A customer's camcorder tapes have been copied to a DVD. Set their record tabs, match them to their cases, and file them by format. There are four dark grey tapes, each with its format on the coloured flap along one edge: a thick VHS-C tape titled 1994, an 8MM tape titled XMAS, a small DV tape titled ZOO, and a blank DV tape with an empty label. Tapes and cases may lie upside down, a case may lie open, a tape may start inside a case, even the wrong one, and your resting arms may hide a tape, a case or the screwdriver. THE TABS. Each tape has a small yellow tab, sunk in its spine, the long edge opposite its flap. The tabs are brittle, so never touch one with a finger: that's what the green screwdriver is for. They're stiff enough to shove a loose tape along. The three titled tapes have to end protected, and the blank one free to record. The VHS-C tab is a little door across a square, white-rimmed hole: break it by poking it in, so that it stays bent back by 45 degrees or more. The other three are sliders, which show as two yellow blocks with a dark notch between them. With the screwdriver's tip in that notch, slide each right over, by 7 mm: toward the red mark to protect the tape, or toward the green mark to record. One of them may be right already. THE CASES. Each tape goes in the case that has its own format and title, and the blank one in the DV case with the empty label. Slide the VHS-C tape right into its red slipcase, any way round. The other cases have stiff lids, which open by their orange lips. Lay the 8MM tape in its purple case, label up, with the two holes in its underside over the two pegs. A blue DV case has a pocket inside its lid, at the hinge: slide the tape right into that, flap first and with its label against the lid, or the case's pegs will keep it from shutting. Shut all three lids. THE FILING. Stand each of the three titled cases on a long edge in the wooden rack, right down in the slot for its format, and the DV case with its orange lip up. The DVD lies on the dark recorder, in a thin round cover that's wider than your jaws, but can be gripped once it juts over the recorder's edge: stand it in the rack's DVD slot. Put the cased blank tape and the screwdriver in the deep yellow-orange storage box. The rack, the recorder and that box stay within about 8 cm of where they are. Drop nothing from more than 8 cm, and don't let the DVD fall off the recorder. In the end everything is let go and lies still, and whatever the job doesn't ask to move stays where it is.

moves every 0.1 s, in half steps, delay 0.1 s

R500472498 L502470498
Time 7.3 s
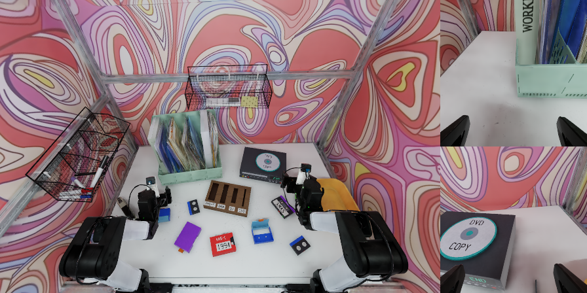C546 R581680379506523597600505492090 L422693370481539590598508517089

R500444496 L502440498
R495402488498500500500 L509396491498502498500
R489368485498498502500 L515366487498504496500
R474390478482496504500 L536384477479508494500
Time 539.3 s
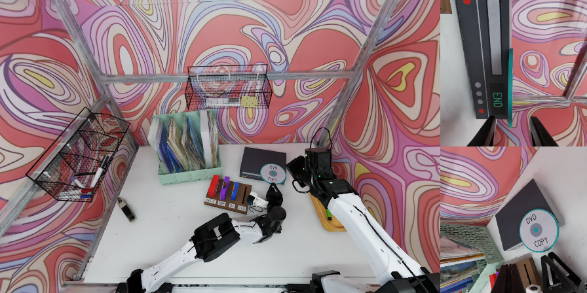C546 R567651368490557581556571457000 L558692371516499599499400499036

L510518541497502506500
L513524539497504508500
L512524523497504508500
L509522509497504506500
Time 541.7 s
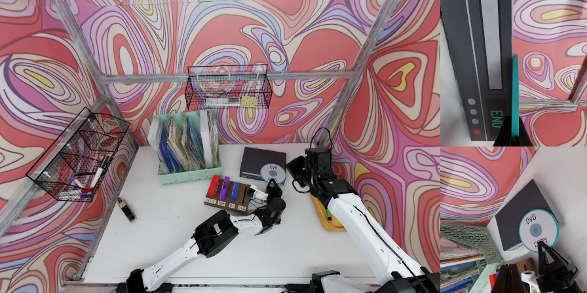C546 R567651368491557581556571457000 L560694379516501599501400501004

L500484500
L500470498
L499452488
L500434480
L492414479497498516496
L488396477499496530496
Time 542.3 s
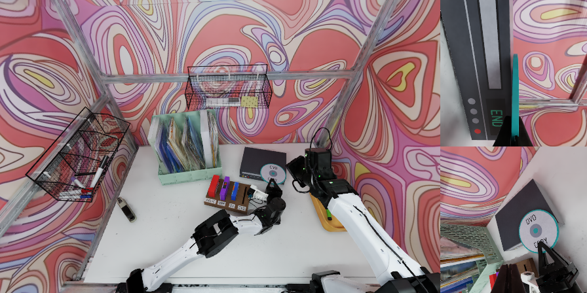C546 R567651368491557581556571457000 L559694378517502599505400502004

L474374476497494554496
L458362478498492570496
L440362475496490589496
L427370472495492601496
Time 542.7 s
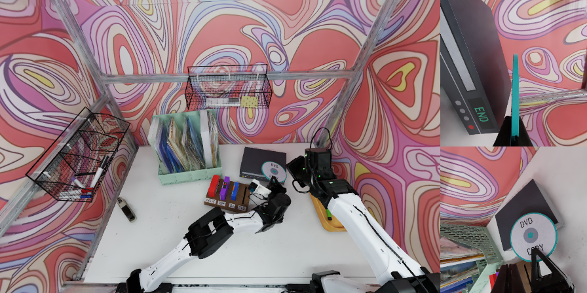C546 R567651368491557581556571457000 L557679375515509599536407504004

L419396471492498611496
L413422471488502617496
L415454469484512618496
L419474467480520616496
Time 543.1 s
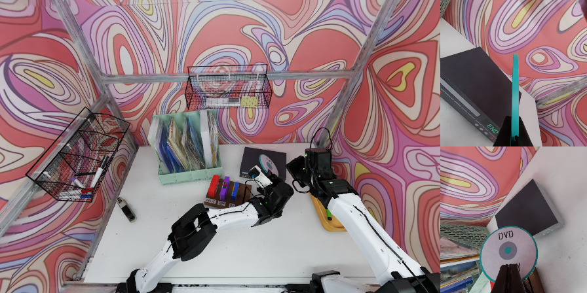C546 R567651368491557581556571457000 L548666371510520598578437505004

L420492463474530613496
L422500461469538609496
L412508455467542605496
L403514452465544601496
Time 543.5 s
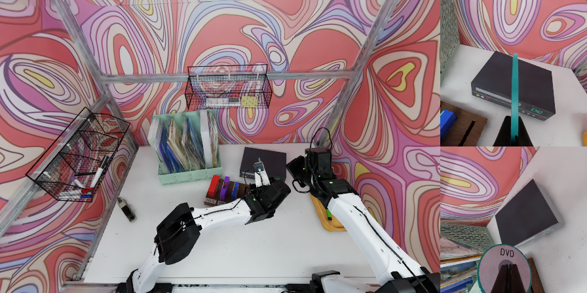C546 R567651368491557581556571457000 L541668366511536592598481496004

L412530454469538583496
L424544460474532565496
L445550473483520540496
L461546485492510521496
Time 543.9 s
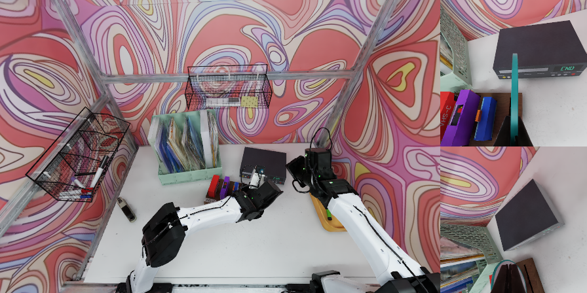C546 R567651368491557581556571457000 L531676359510555583595519476004

L473512494499502506496
L484484503
L489468507507494491496
L487468507507494491496
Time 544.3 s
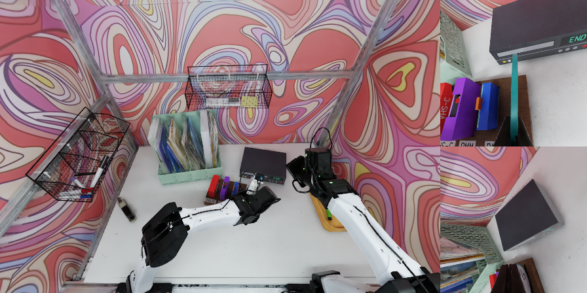C546 R567651368491557581556571457000 L528683357509560580592526470004

L487468507505494494496
L484470505505494494496
L484470505505494494496
L486472505505494494496
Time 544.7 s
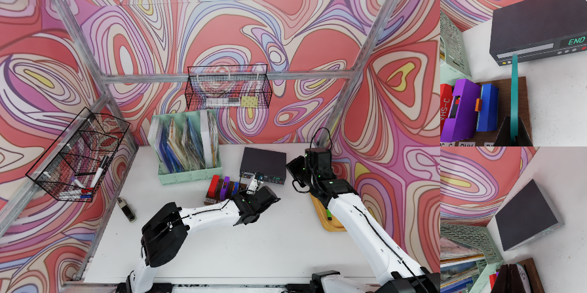C546 R567651368491557581556571457000 L528683357509559580592526470004

L490476505506496495496
L494486505504496498496
L496498502
L498504500
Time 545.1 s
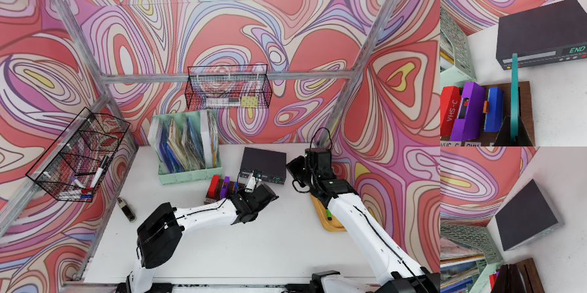C546 R567651368491557581556571457000 L527679358509557581593524472004

L498506500
L500506498
L500506498
L500506498
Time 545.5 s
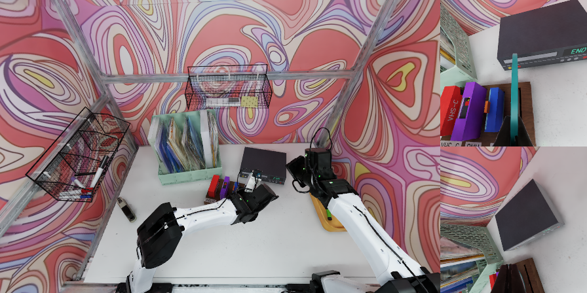C546 R567651368491557581556571457000 L526679358509557582593524473004

L500506498
L500506500
L500506498
L500506498
L500506500
L500506500
L502504500
L502504500
L502504500
L502504500
hold
L506506497
L509510493
L513512493
L515516493
L515516493
L516508495
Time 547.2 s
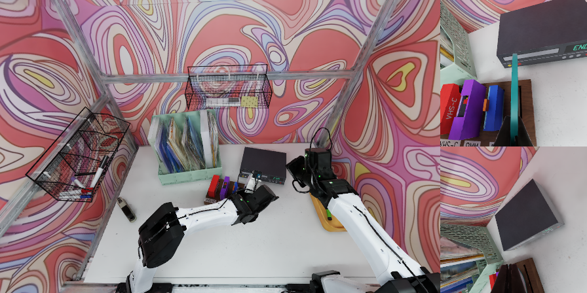C546 R567651368491557581556571457000 L526681358508558581593525473004

L512500497
L510498499
L510502499
L510506499
L510510499
L510514499
